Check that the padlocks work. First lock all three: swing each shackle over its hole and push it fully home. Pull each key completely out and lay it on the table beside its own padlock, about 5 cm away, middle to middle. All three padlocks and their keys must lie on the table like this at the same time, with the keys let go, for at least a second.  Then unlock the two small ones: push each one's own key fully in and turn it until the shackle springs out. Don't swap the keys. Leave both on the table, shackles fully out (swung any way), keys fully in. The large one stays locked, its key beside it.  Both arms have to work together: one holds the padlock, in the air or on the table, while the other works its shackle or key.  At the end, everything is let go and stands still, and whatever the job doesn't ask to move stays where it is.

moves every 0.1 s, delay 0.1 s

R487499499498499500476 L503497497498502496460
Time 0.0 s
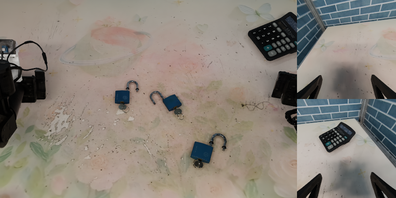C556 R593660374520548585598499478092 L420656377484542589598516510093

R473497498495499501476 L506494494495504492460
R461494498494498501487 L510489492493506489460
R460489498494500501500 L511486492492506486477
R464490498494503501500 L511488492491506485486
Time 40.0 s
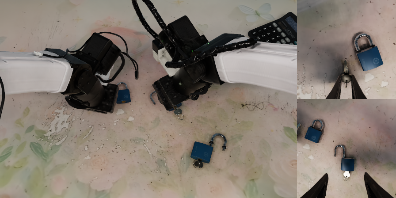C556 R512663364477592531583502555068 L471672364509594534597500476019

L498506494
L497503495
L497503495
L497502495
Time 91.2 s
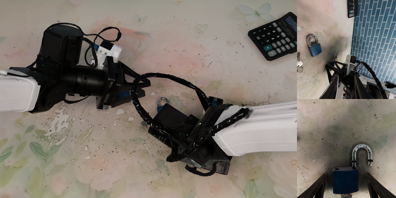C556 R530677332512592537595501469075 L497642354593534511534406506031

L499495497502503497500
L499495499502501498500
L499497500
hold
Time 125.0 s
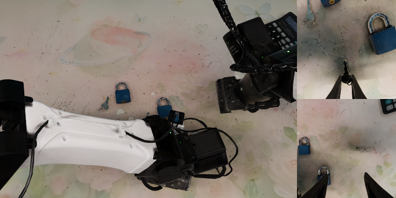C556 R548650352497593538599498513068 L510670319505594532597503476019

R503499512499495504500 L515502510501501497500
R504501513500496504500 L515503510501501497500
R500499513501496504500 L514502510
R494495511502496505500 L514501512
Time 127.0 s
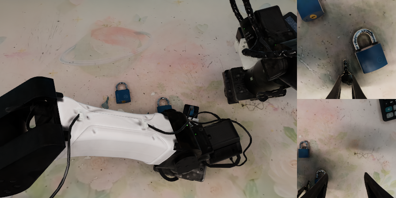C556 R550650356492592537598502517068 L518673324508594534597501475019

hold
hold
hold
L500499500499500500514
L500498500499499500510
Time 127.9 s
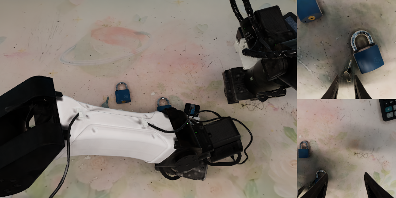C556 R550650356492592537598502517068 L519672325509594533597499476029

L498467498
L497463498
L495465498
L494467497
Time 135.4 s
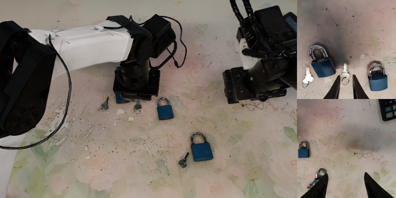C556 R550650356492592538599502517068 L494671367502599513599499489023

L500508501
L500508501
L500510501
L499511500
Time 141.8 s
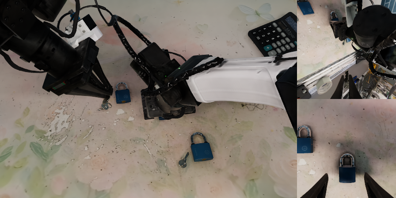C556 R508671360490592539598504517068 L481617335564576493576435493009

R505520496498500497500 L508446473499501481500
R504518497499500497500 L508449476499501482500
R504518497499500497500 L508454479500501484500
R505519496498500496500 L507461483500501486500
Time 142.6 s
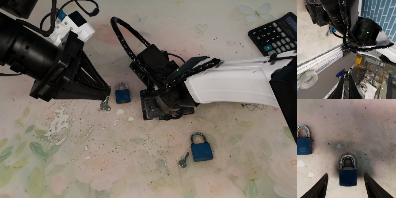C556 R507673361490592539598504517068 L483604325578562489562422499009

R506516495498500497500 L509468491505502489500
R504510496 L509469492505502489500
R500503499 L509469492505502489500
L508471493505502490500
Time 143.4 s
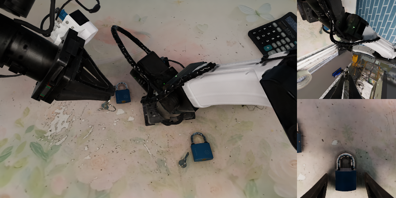C556 R509677359492592537598501517068 L485600322581557488557418500009

L504479496506502493500
L503480497505502494500
L502484498504501495500
L502491500502501497500
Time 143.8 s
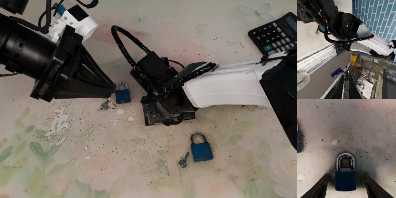C556 R509677359492592537598501517068 L485595321584553489553415496009

hold
hold
hold
L500502501
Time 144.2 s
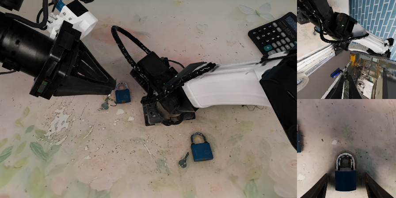C556 R509677359492592537598501517068 L486594321585552488552415495009

L500502501
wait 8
R500500500500500500460
R500500500500500500460
R500500500500500500460
R500500500500500500464
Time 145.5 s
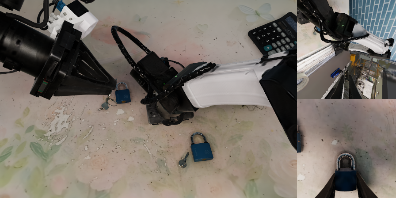C556 R509677359492592537598501517037 L486594321585552488552415495009

R500500500500500500464
R500500500500500500464
R500494500
R500488500
R500475500
R500462500
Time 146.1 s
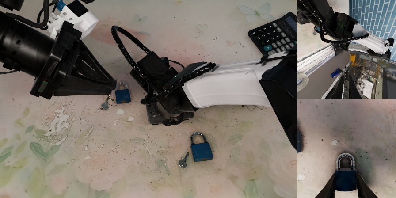C556 R509677359493593536598500517037 L486594321585552488552415495009

R500457501501501506490
R498453504503502513490
R497451503504504521490
R499454500503505526490
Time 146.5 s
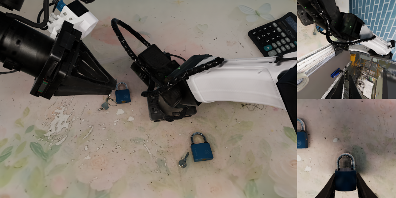C556 R510670358491593536599503517037 L486594321585552488552415495009

R499456499502505529490
R494453500503505532490
R489450500504505535490
R487448500505504536490
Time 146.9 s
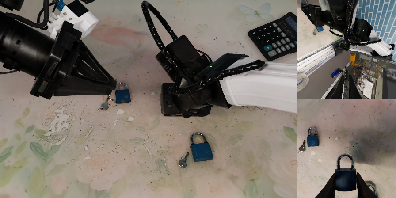C556 R513662355474590536597524510037 L486594321585552488552415495009

R486446501505504536490
R485445501505504536490
R484444501506504536490
R485443500506504537490
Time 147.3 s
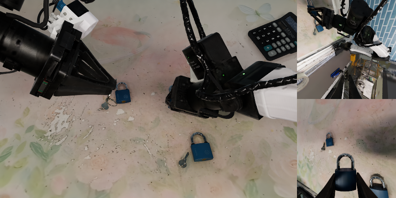C556 R513652352451578539585553502037 L486594321585552488552415495009

R486441500507504537490
R486439500507504537490
R486436500508503537490
R486435500509503537490
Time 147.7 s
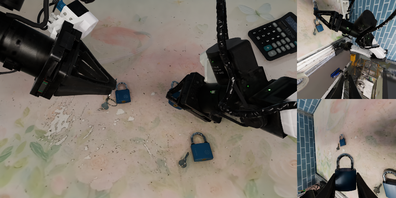C556 R513644349435562544567574495037 L486594321585552488552415495009

R487434500509504537490 L503499500
R488432499510504538490 L507497500
R489430498510504538490 L513496500
R489428497511504538490 L518494501
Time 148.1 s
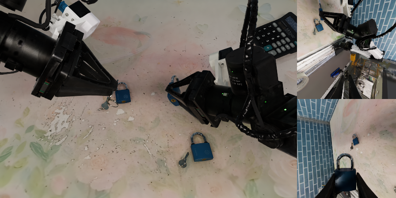C556 R512637347425545549547588491037 L487594321584552487552415495009

R490426496512504538490 L520493504
R490425494512504538490 L521493507502497499500
R491424493512504538490 L520493510503497499500
R493422494513506539490 L521493511503497498500
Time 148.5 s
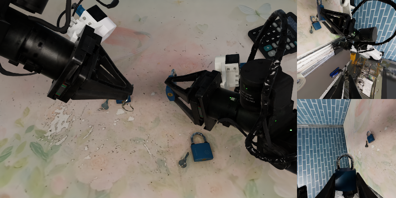C556 R510627344419521555518598489037 L493596320583553485553415496009

R495421493513507539490 L518494511503497498500
R497421493513507539490 L516494510503497498500
R501430496513506532490 L510492508503497498500
R503434497512507530490 L507492509503497498500
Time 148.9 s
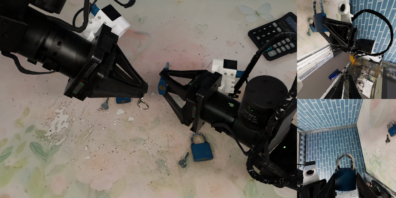C556 R506617342420498560491599491037 L498597322583553486553416496009

R503441496511506528490 L505492510503498498500
R502444494510505526490 L505492510503498498500
R504449495510505523490 L504491509503498498500
R505451496510505521490 L503489508503499498500
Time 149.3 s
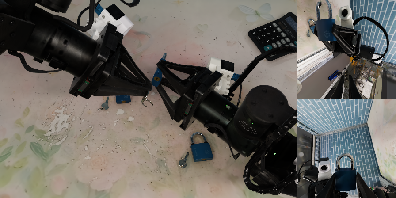C556 R505611341423487563477597493037 L499598323583554486554416497009

R504455496510504520490 L503488508504499498500
R502457496510504520490 L503489507503499498500
R503458495509503519490 L501491506503499498500
R506459495510502516490 L501491507503499498500
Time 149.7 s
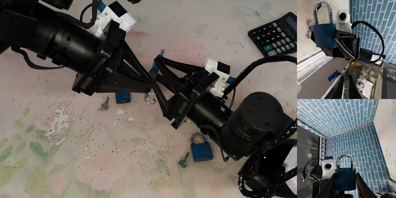C556 R503609341427479565468595495037 L500597324583554486554416497009

R509458496510502515490 L501491508503499498500
R509461496510502513490 L502491509503499498500
R507465496509501511490 L501491510503499498500
R506467495509500510490 L501490508503499498500
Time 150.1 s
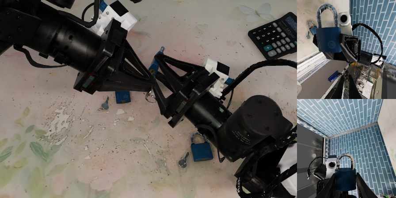C556 R503607341430474567463593497037 L500597325583554486554416497009

R505470495508500509490 L500490506503499497500
R504474496507500507490 L500490504503499497500
R503479497505500505490 L500490504503499497500
R502484498504500503490 L500490504503499497500
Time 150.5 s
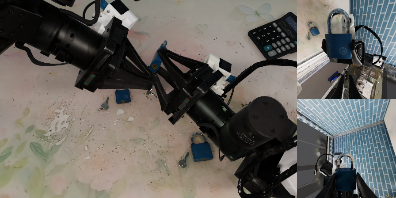C556 R504602341432468565458591501037 L500598326583554486554416497009

R501490498503500502490 L500490503503499497500
R500496499 L500491503503500498500
L500491501
R498503500 L500493501
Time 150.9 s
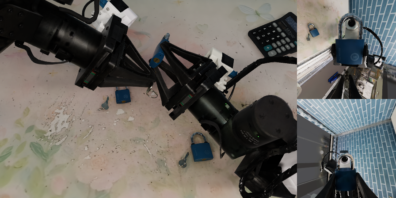C556 R505598340433463564455589505037 L500596327584553488553415496009

R498503500 L500497499
R499503500
R499503501
R499503501
R499503501
R499503501
R499503501
R499503501
R499503501
R499503501
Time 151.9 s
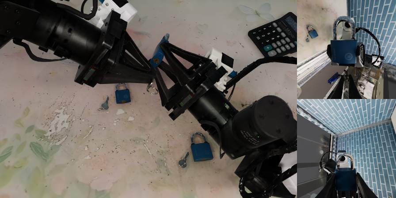C556 R505598340433463564455589505037 L500595327584552488552415494009

R499503501
R499502501
R500502501
hold
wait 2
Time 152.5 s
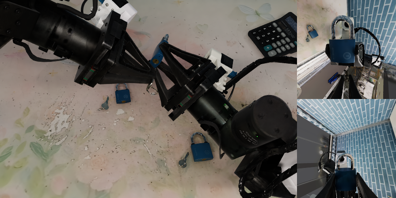C556 R505599340433464564456590504037 L500595327584553488552415494009

hold
L499500503
L498501506
L498502508
L498504509
L500505509
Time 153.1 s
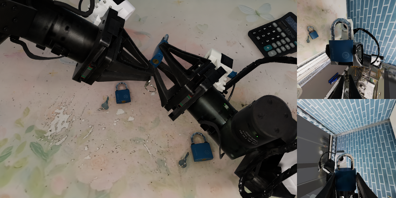C556 R505599340433464564456590504037 L500594328585552489552415493009

L502506509
L503507509
L503506509
L502506507
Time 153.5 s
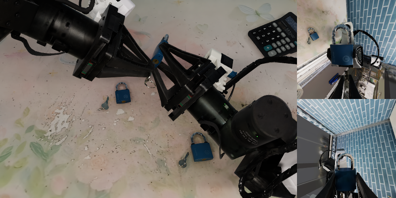C556 R505599340433464564456590504037 L500594329584552489552415493009

L502505506
L501505504
L501505504
L501506504
L501506504
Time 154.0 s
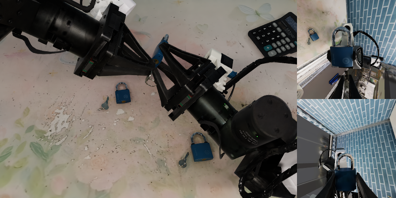C556 R505599340433464564456590504037 L500594330585552489552415493009

L501505503
L501503502
hold
hold
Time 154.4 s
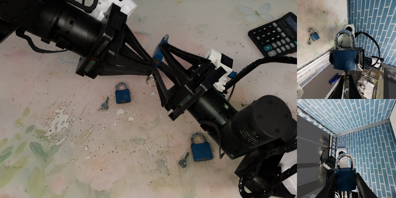C556 R505599340433464564456590504037 L500596331584553488552415494009

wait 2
L500501501
L500501502
L501502503
L501502504
L501501504
L501499505
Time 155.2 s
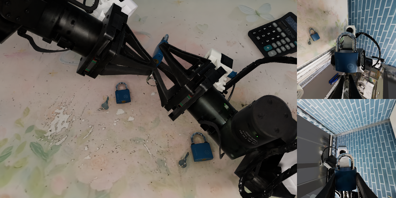C556 R505599340433464564456590504037 L500597332584553488553415495009

L502499506
L503500508
L504501509
L504501508
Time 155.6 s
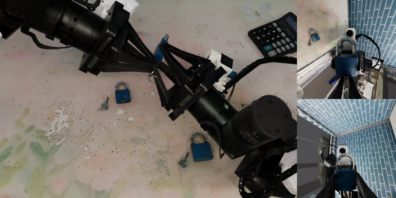C556 R505599340433464565456590504037 L501597334584553488553415495009

L502499510
R499500498 L499499512
R498500498 L499499511
R498500497 L500500509
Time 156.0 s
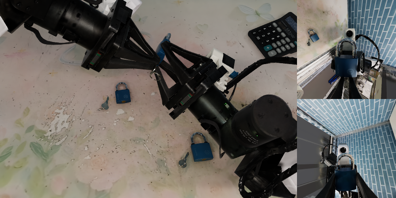C556 R505599341434464566456590504037 L502597335584552485552415496009

R498500497 L502501507503497500500
R498500497 L501500505503497500500
R498500497 L500500502503497500500
R498500497 L498500500503497500500
R498500498 L498499499504497500500
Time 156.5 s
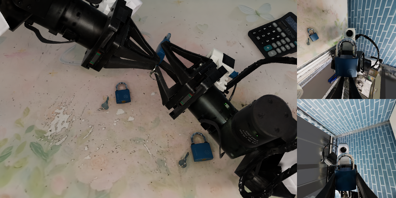C556 R505599341434464566456590504037 L502597335584552484552415497009

R498500498 L499499500504497500500
L500499501504497500500
L500500502504498500500
L500500503504498500500
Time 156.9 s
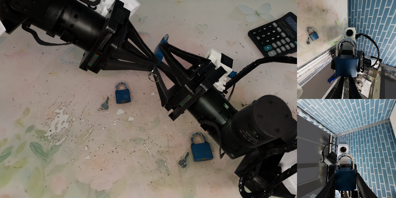C556 R505599340432464564456590504037 L501597334584552485552415497009

L501500503504498500500
L501500503504498500500
L500500503504498501500
L500500504503498501500
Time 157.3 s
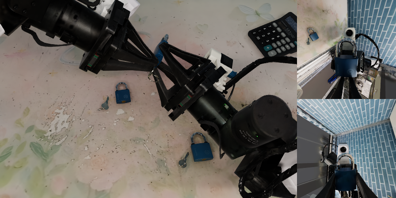C556 R505599340432464564456590504037 L501597334584552486552414496009

L500500503
L500500502
hold
hold
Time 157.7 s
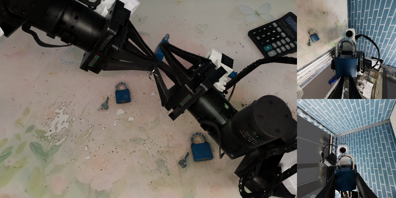C556 R505599340433464565456590504037 L501597334584552487552415495009

L500500501501499500539
L500500502500499500539
L500500501500500500523
L499501497
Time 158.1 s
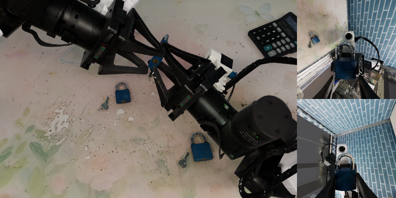C556 R504599340432464564456590504037 L501596335585552490552415494046

R502501503 L499501496497501500500
R503501503 L499501496497501500500
R503501503 L499502494497500499500
R502501503 L500502491497498497500
R501501502 L500501489498497495500
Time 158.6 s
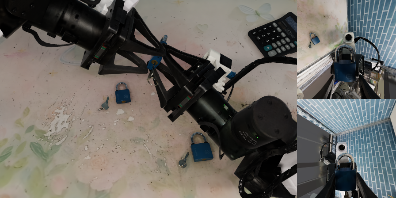C556 R504599339432464563456590504037 L501597335585552491552414495047

L501499488499496494500
R502499501 L503499490499495493500
R502499501 L506496491500495492500
R502499501 L507495493501494492500
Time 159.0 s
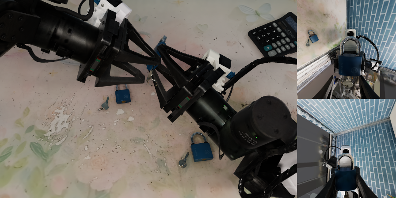C556 R504599339432464563456590504037 L500599331588548494548412500047

L506493497502496494500
L505492501503497495500
L505494503502498497500
L504497502
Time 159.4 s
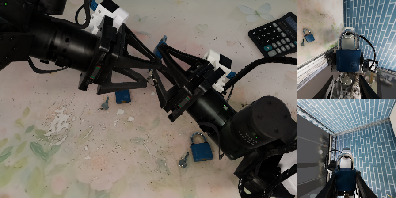C556 R504599339432464564456590504037 L500598330590544497544410501047

L503498500
L503498499
L502499499
hold
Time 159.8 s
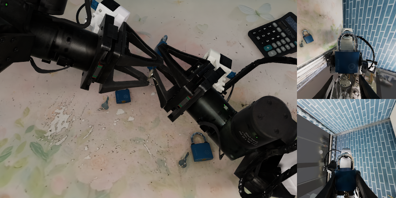C556 R504599339432464564456590504037 L501597330590543498543410501047

hold
hold
hold
hold
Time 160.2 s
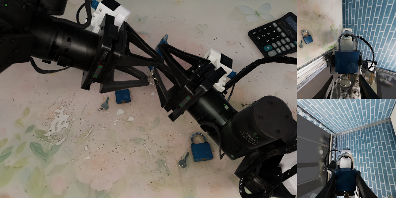C556 R504598339432464564456590504037 L501597330590543498543410501047

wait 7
L500501499
L499501498
L499501497
L498500497
L499500498
hold
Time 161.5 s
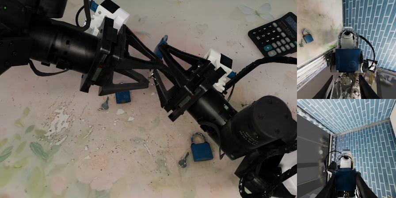C556 R504599339432464564456590504037 L500597329590543498543410501047

hold
hold
hold
L501500500500500500468
L501500500500500500468
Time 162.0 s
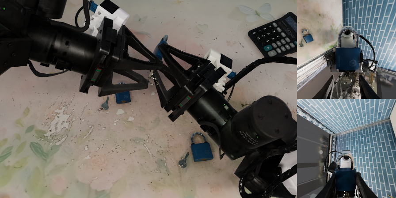C556 R504599339432464564456590504037 L500597329590543498543410500033

L501500500500500500483
L501500500500500500493
L501500500500500500493
L501500500500500500493
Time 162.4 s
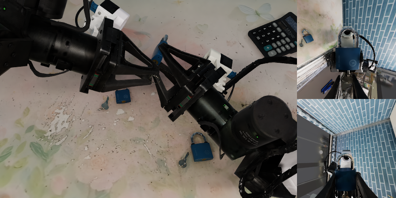C556 R504599340432464564456590504037 L500597329590543498543410500022

R499500499500497500490 L500500501500503500490
R499500498499495499490 L499500502501505500490
R498500495499495500490 L500500505501506500504
R497499490499495500490 L501500507500507500500
R495499483500495501490 L501500512499505499500
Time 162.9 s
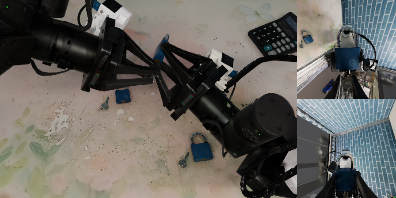C556 R505599340431465564456590502037 L501597330590543497542410497022

R495499479501496502490 L501502516498504498500
R492497475501495501490 L501502520499503500500
R491494474501494499490 L501501525501502502500
R490492474503492499490 L501499525504500502500
